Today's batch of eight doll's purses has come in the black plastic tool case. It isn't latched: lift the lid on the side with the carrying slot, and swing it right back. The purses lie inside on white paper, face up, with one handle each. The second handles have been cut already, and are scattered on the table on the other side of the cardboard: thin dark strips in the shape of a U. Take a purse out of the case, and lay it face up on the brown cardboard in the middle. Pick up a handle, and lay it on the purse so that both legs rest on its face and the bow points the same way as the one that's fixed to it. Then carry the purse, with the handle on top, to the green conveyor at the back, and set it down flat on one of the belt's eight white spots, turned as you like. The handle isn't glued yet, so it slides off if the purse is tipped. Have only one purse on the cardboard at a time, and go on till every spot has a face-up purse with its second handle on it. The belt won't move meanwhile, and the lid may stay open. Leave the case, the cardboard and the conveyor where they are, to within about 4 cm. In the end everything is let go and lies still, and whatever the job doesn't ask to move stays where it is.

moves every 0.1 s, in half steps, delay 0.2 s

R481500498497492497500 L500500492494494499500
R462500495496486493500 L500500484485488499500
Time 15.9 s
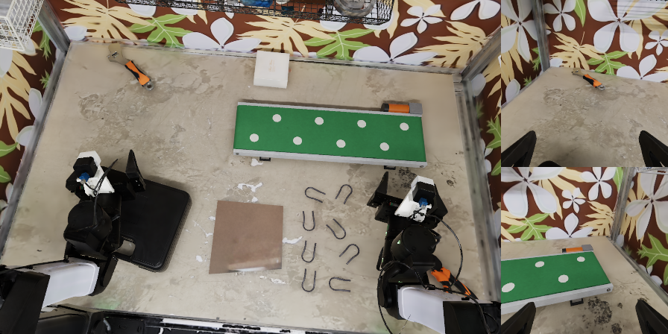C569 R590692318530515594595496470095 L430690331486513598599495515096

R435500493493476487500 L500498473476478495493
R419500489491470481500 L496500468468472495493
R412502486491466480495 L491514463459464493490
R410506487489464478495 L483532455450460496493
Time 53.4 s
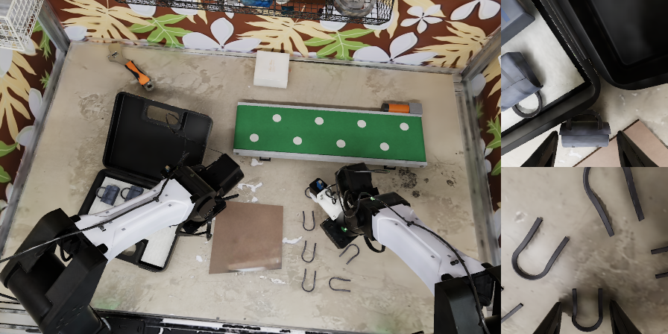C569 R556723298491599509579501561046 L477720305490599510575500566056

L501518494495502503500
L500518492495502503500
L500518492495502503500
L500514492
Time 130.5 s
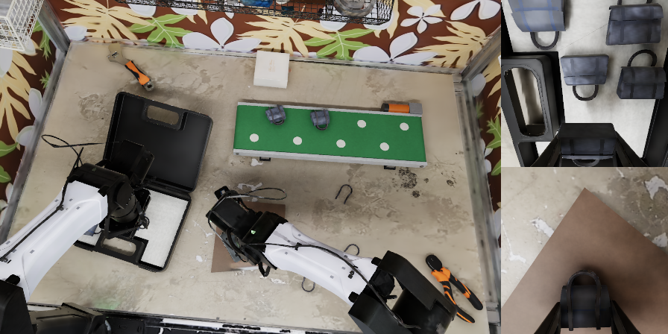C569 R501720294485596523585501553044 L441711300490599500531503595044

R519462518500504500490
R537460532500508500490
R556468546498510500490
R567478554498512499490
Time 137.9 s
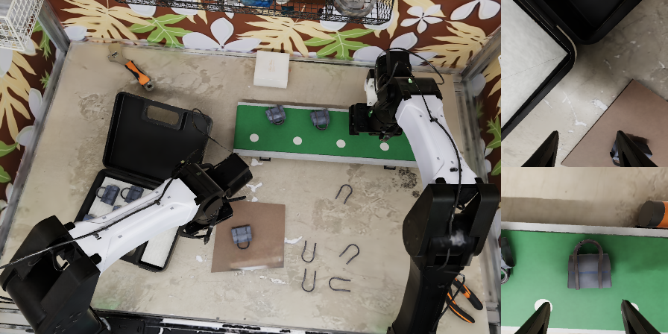C569 R574705354499598522600502498067 L479713301492600505587505549055

R463480433504514499493 L414484527504454499500
R463480433505514497486 L414486527504454499500
R463480433505514497486 L412484525504454499500
R461484433506514499490 L412484525504454499500
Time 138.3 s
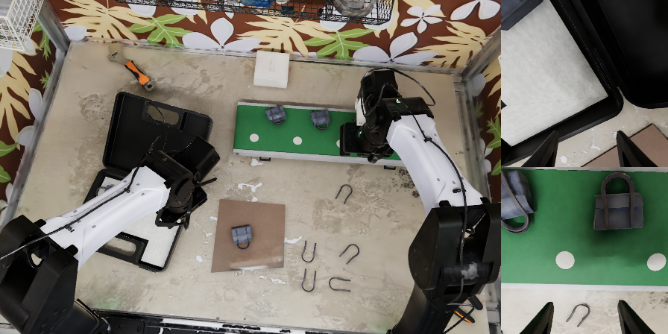C569 R567704340499598519600502494059 L466712306491599503574505568055

R463490433506514499500 L412484525504454499500
R467500432504516499500 L413488523504456499500
R465504432503516497500 L413492521504456499500
R466506434505516497500 L420504519504458499500
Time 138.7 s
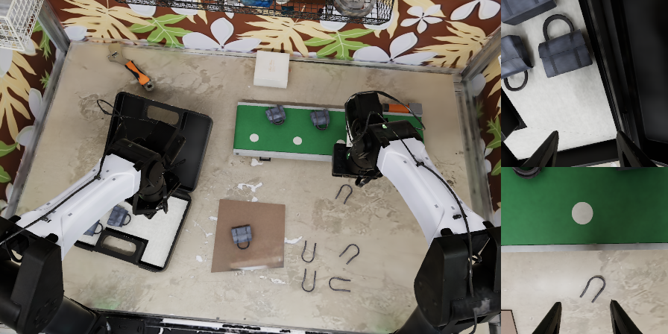C569 R560705327500598517600502491047 L452712312490599501555504583055

R466506434506516499500 L427512522504460499500
R468506434506516499500 L454510515504474499500
R468506436506516499500 L477508508502484500500
R466508436506516499500 L494504501502492500500
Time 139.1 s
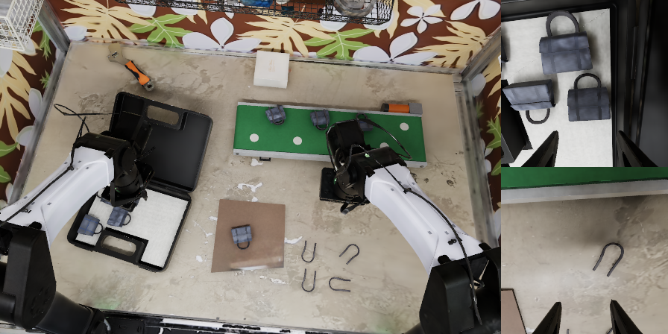C569 R553709313501599515599501486047 L438713316490599500535504594055

R466510434504516499500
R468512434504516499500
R469512433504516499500
R472512435504516499500
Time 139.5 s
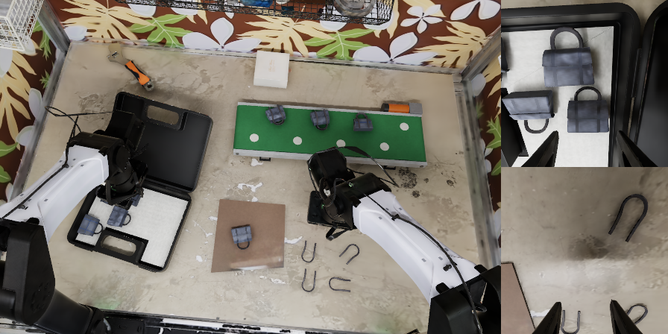C569 R548712302501599513598501483047 L437714316490600500533503594055

R474510443504516499500
R481506457504516499500
R487512472505514497500
R493516481505512497500
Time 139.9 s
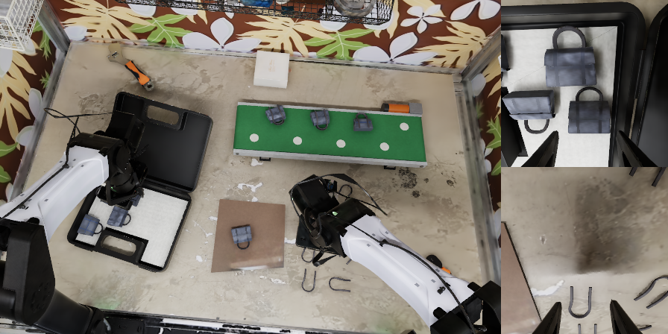C569 R542715290502599511598501479047 L437714316490600500532503595055

R497520486505510497500
R500516490505508497500
R501516498505506497500
R504516499505504497500
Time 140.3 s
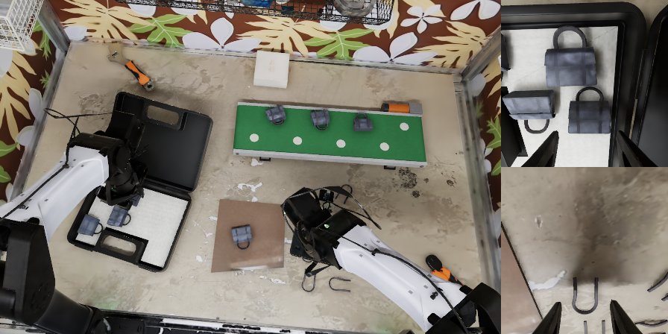C569 R540718286502599511597501475047 L437714316490600500532503595055

R504518501505504495500
R506520501503502495500
R506522501502502493500
R506520499502502493500
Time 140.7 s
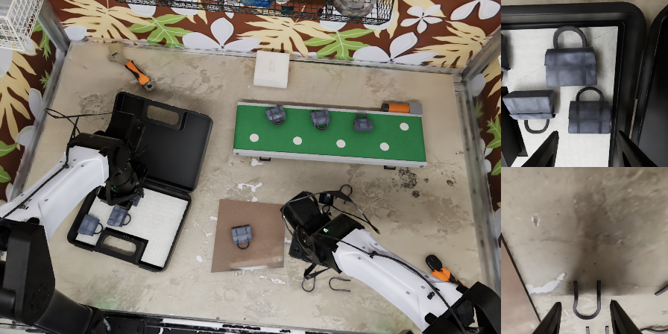C569 R540720286501599512596503474047 L437714316490600500532503595055

R508514498502502493500
R508508498502502493500
R508506498502502493500
R508506498502502493500
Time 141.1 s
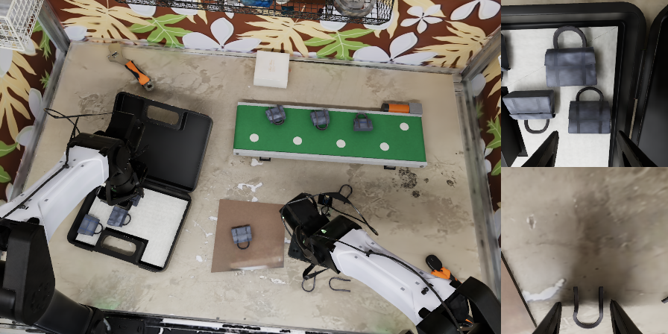C569 R539722286501599513596503474047 L437714316490600500532503595055

R510506498501502494500
R507506496501500494500
R506504499
R503502497
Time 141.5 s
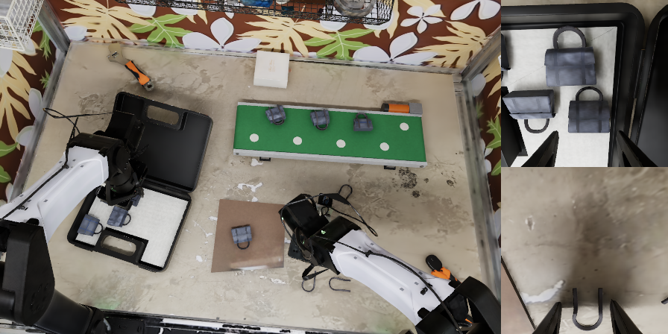C569 R540722286502599513596502473047 L437714316490600500532503595055

hold
hold
hold
hold
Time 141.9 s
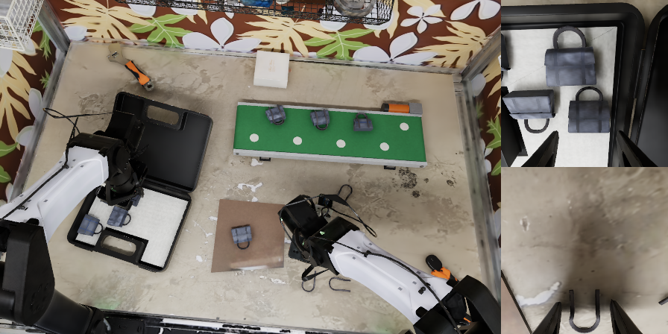C569 R540723286504599514596500473047 L437714316490600500532503595055

R500500498498500500493
R501502498498500500493
R500502500498500500486
R500500500500500500486
R500500498500500500486
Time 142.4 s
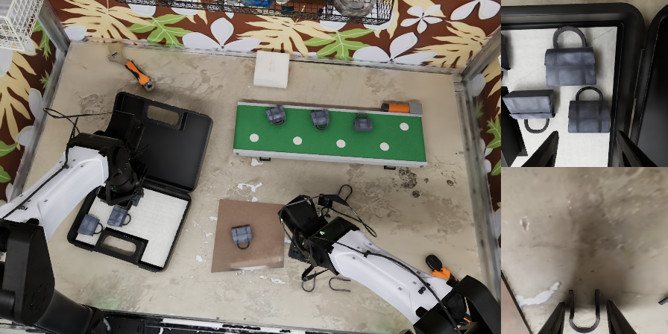C569 R540723286504599514596500473038 L437714316490600500532503595055

R500500500500500500488
R500480500500500500486
R500462500500500500493
R480444503502494500493
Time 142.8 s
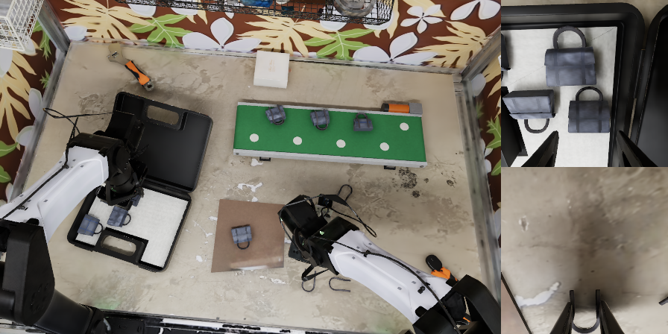C569 R540723286504599514596500473026 L437714316490600500532503595055

R456430513507488502493
R429438519511478503490
R419454522513474501490
R416472520512472499490
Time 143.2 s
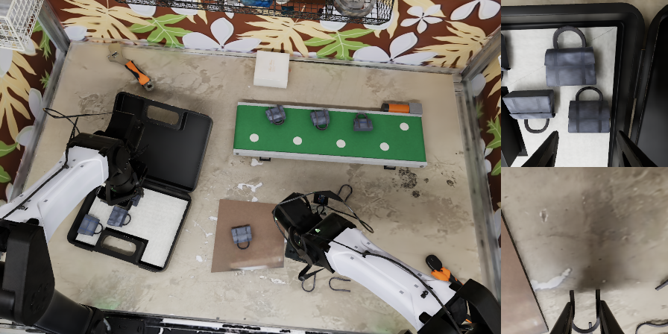C569 R536718286504599513597499478026 L437714316490600500532503595055

R416484520510472498490
R417484522512470497490
R412480527512468499490
R412482527515468501490 L500506500
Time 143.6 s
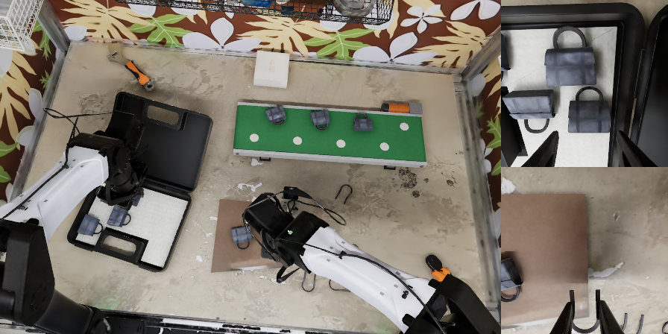C569 R523714288501598518600500492026 L437714316490600500532503595055

R420488528513472501490 L500510498
R437490521513476501490 L498512500
R446494523511480502490 L499514502
R450494522511482503490 L501514504
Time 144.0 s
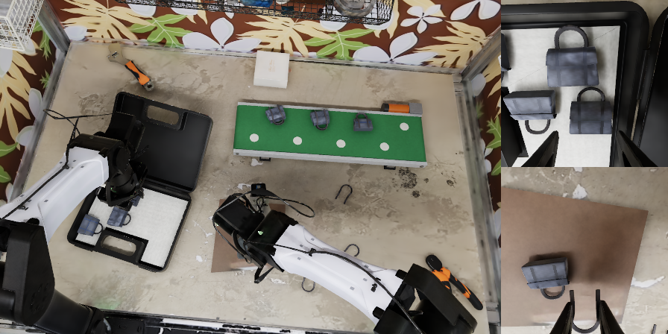C569 R510714290499598521600500507026 L437715315490600500532503595055

R450494524511484503490 L501516504
R456494521510486506490 L501516504
R463492519510490506490 L501512504
R473494517508494506490 L500518502
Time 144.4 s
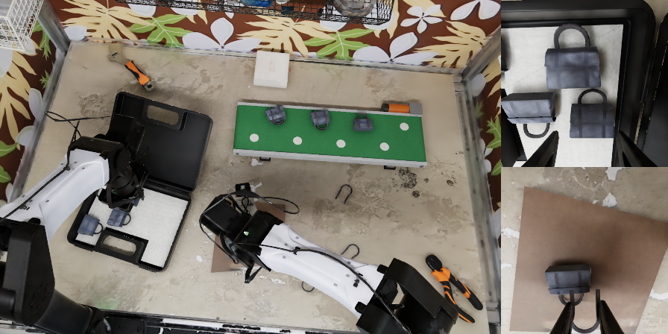C569 R505715291498597523599499515026 L437716315490600501532503595055

R477498516507496504490 L500522502
R479500515507496504490 L500524500
R481502515507496504490 L500526502
R483504514507496504490 L499530502
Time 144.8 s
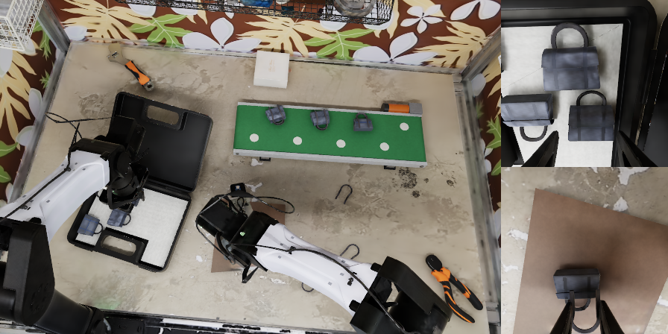C569 R503716291497597524599499517026 L437717315491600501532502595055

R484504512507496504490 L498530500
R488504511505496503490 L498526500
R492502508 L500520502
R494502508 L500516502
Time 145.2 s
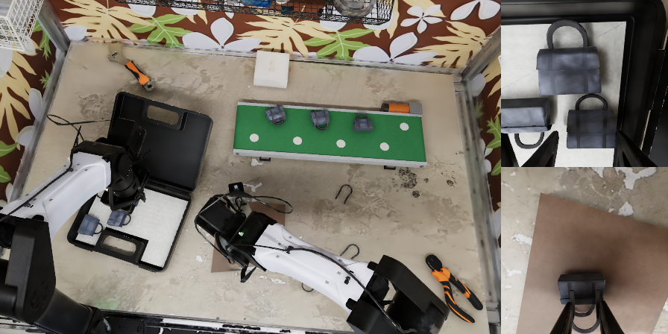C569 R502717292496597525599500517026 L437719315491600502532501595055

R494500508 L500516500
R493500506 L498516499
R495500505 L498516499
R497500505 L498512499
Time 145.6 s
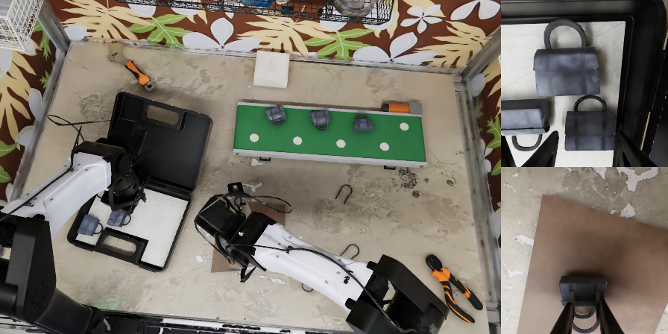C569 R502717293495597525598500518026 L437719316491600502532501595055

L500508500
hold
hold
hold
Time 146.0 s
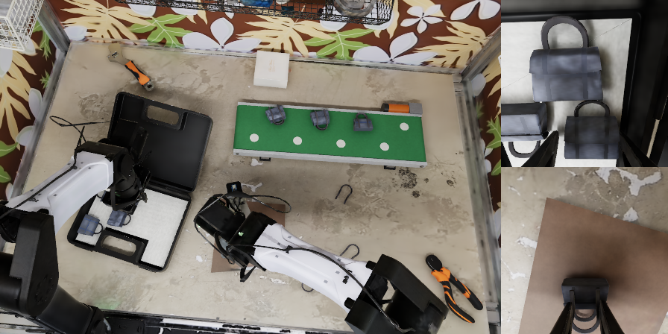C569 R501717293494596526598501519026 L437721315490600500532503595055

hold
L498498500500502502493
L500498500500502502493
R500500500500502500514 L500498500500502500486
L498498500500500500487
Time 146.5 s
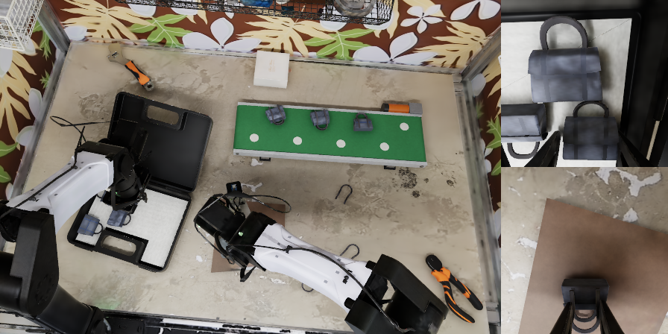C569 R501717293494596526598500519026 L437721315490600500532503595050

R500500500500502500537 L498498500500500500491
R500500500500502500527 L500498500500500500493
R499500504504500501514 L500482500500500500493
R498500509507500502500 L500470500
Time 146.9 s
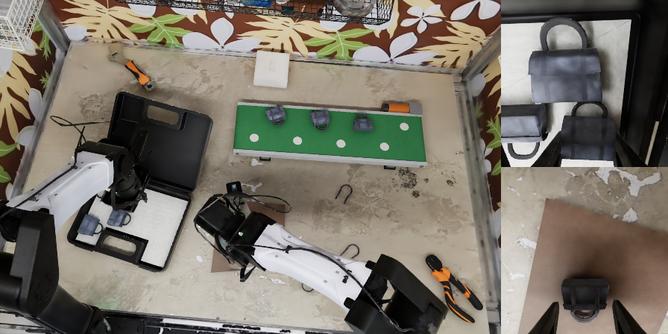C569 R501717293495596526598500519065 L437721315490599501532503595045

R496500509509500502500 L500468500
R498504507507500502500 L501460504
R497506505507500502500 L501458504
R497508503 L501456504
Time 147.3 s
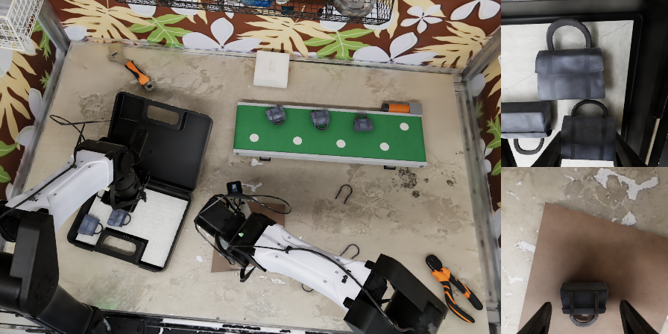C569 R501717294494596529598500519065 L437720315490599499532505595045

R497508503 L501456504
R495508503 L501460504
R497512503504500501500 L501460504
R499512502 L501460504
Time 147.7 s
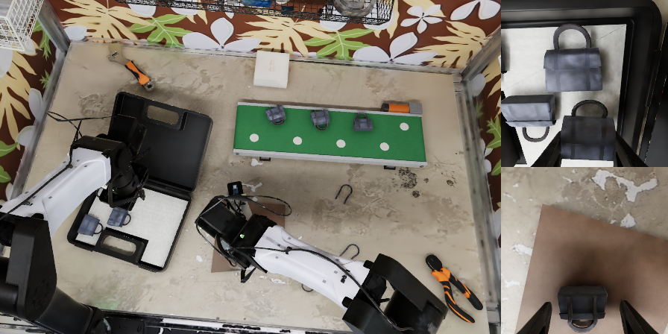C569 R501719295494595530598500518065 L437717315489599499532505595045

R498510500 L501466504
R496504501 L501472504
L501476504
L501478506
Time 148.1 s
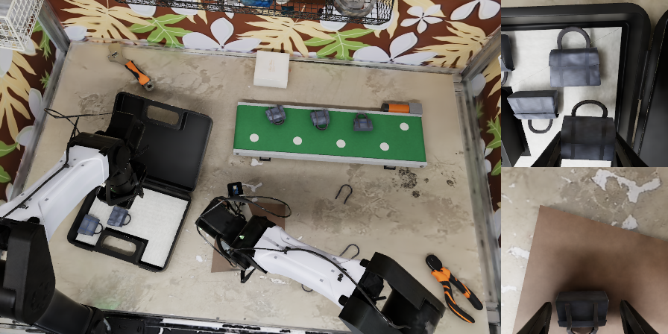C569 R501720295495595531598500518065 L437714315489599498532505595045

L501478506
L502480508
L503488503
L502496501
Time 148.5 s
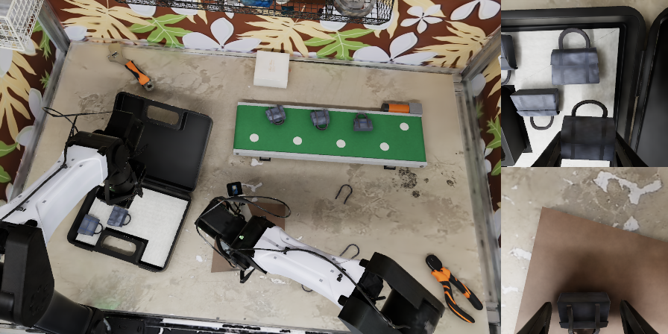C569 R501720295494595532598500518065 L437712315489599500532504595045

hold
hold
hold
hold
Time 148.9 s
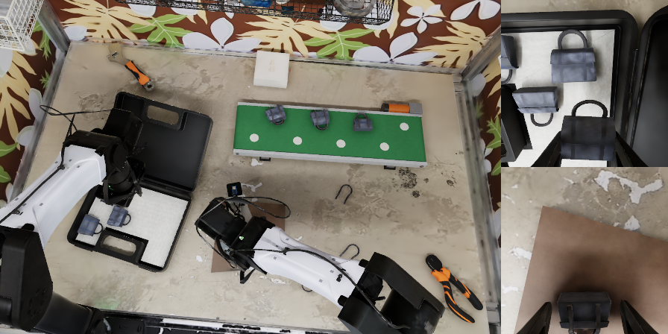C569 R501720295494595532598500519065 L437711316490599500532503595045

R500500498500500500493
R500500498500500500493
R500500500500500500486
R500500500500500500487
R500500502500500500492
hold
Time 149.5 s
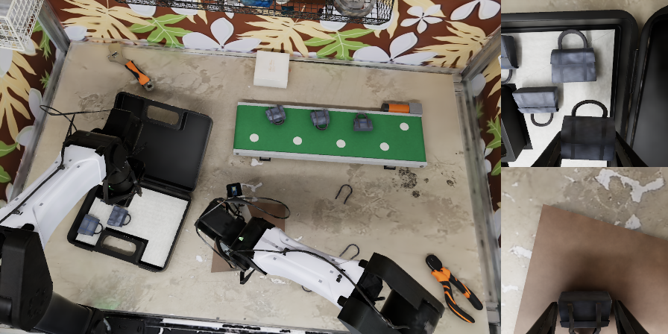C569 R501720295494595532598500519051 L437711315490599500532503595045

hold
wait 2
R500500500500500500493
R500498500500500500493
R500498500500500500490
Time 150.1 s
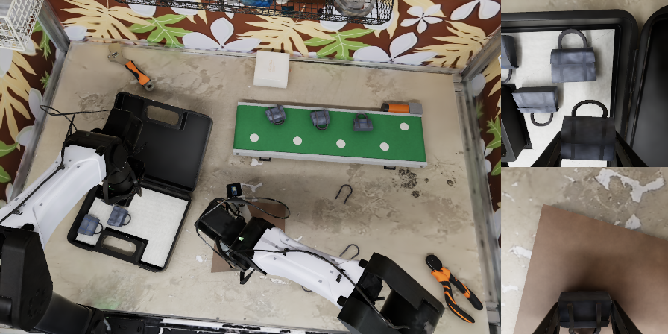C569 R501720295494595532598500519045 L437711315490599500532503595045

R500498500500500500493
R502484501500500502493
R503470503
R521460518500504502490
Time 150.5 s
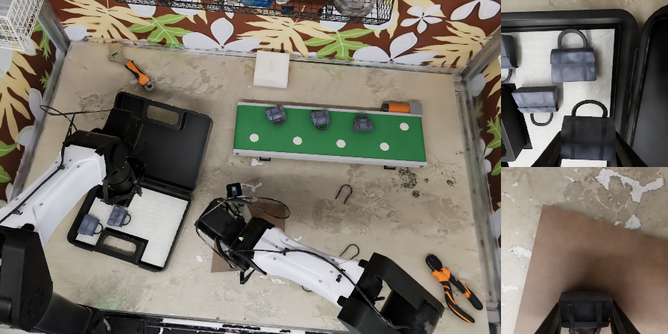C569 R501720295494595532598500519044 L437711316490599500532503595045

R540450529
R557446542501506504490
R566444550503506505490
R569452545501506506490
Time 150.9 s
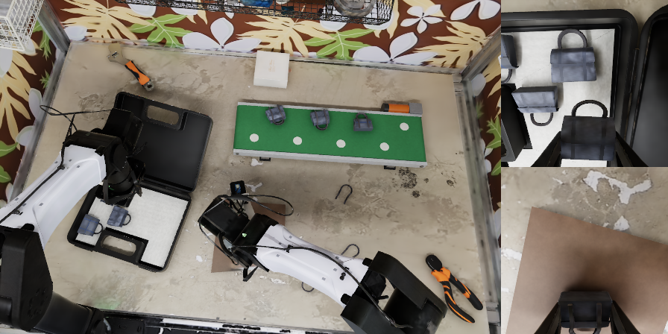C569 R504719297496595532599498517044 L437711316490599500532503595045

R569462539
R569466537497502503490
R567464537499502504490
R565464538
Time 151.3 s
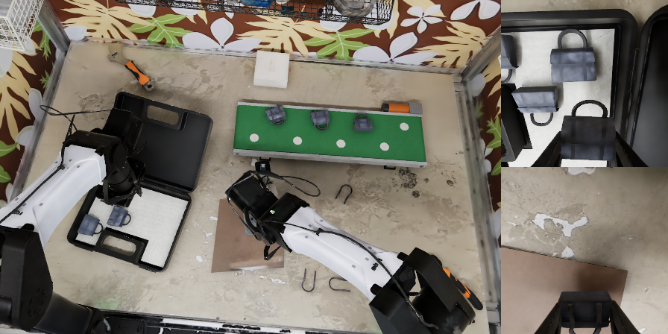C569 R516714306498594533599498510044 L437711316490599500532503595045

R563462538499500506490
R563462538499500506490
R563460538499500506490
R560456543502500508490 L517500494500510500490
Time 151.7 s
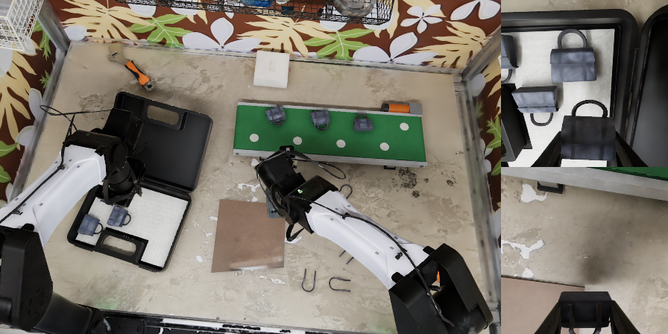C569 R530712314501595532600497505044 L437711316490599501532503595045

R557448548504500509490 L536500487500518500490
R554444553507500511490 L558502478500528500490
R554446553506500509490 L569502471500536500490
R556452552506500509490 L572502466498538500490
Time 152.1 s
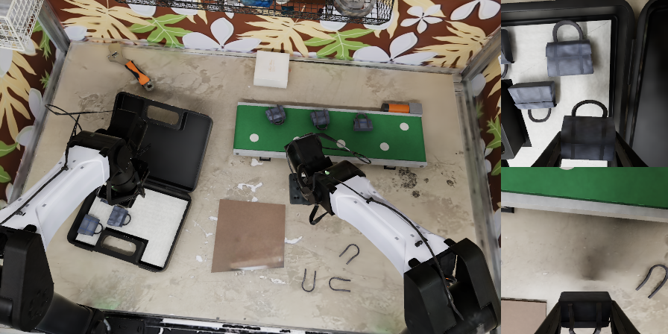C569 R541711320503595530600497501044 L440711315490599501536502593045

R557458550504500507490 L571500462498540500490
R559470549504500507490 L571498462498540500490
R559480549501500506490 L571498462500540500490
R559488548499500506490 L569498463500540502490
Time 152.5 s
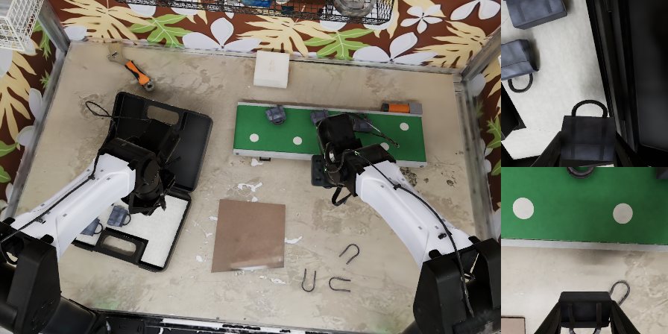C569 R552706328503595532600498497044 L453712311491600503554503584045

R557490550499500506490 L570498465500542502490
R558488552501500506490 L571498469500542502490
R560486551501502506490 L572498472500542502490
R560488551501502506490 L572500474500540502490
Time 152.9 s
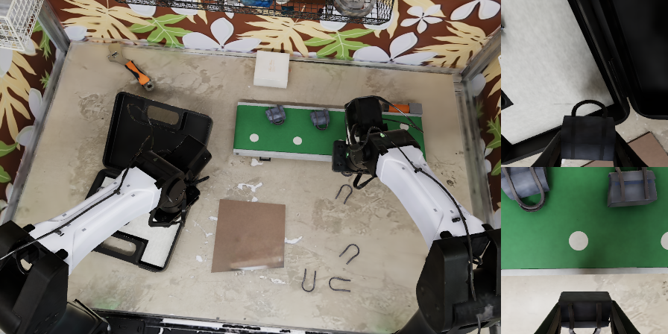C569 R564705336504595531600498492044 L466711305492600505570502571045

R562488551501502506490 L570504473499540502490
R561488549501500506490 L569506471499542502490
R561488549501500506490 L569508471499542502490
R561488549501502506490 L571510470499542502490
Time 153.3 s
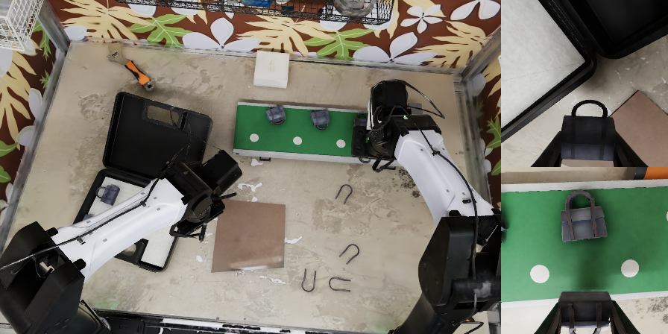C569 R576705344506595531599498488044 L479711301494600507584501555045

R561490549501502506490 L573512472499542502490
R561490547500502508490 L573514472499542502490
R563492547500502508490 L573516472499542502490
R558490544499502506490 L554524477499534502490
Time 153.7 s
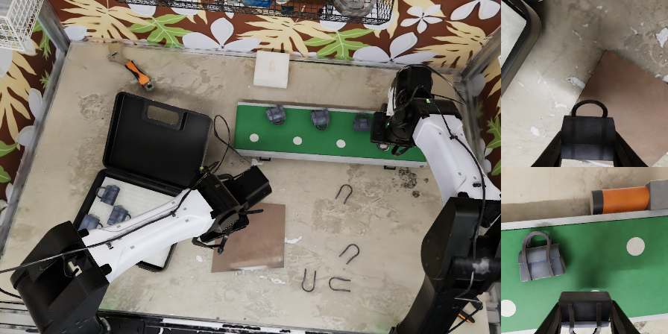C569 R587705352508595532599498484044 L491712296495600508593502536045

R550492537499500506490 L535530483500526502490
R538494528499500506490 L519532491500518502490
R527500520499498506490 L509528496500512502490
R520506514500498508490 L503526497500510502490
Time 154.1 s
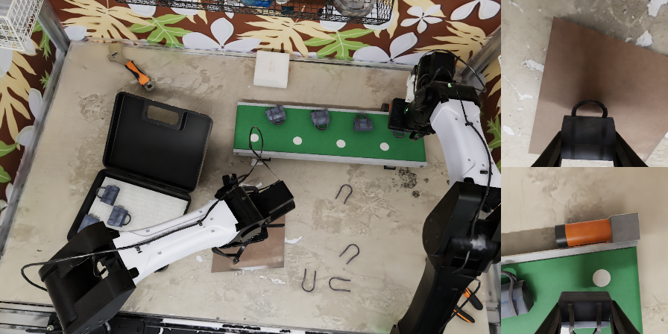C569 R598705360509594532598498480044 L501716293496600509598502522045

R515508513500498508490 L499524496499508502490
R513506513502498508490 L495522495499506502490
R510500514501498506490 L490522492499506504490
R505500511503498505490 L489524490497504505490
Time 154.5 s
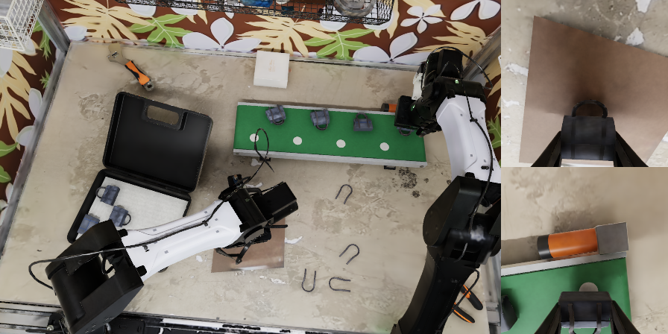C569 R602708362509595530598498479044 L503718294497600510598501519045

R500502510503498505490 L490526492497504505490
R499508506503498505490 L490528492497504505490
R499510506503498505490 L487526491497504505490
R499510506503498505490 L487522491497504505490
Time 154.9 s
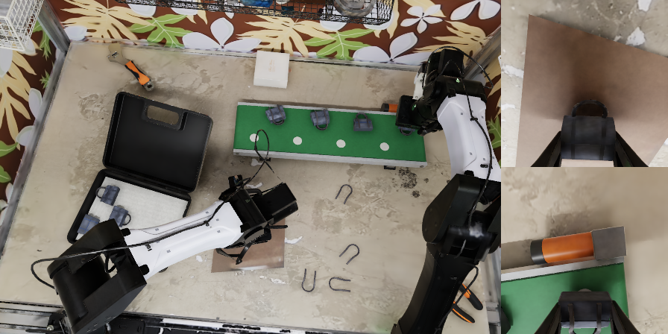C569 R603709363509595530598498479044 L503719294498599510598501519045

R499508504503498505490 L488518493499504504490
R499506504503498505490 L490516492499504504490
R499504504501498506490 L487516491497504505490
R499500504503498505490 L487516491497504505490
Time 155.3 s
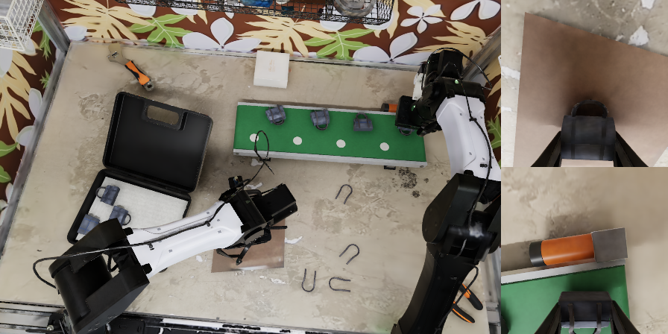C569 R603710363509595530598498479044 L503720294498599510598500519045

R499498506503498505490 L490512492497504505490
R499498504 L495508495
R499498502 L498504499
hold
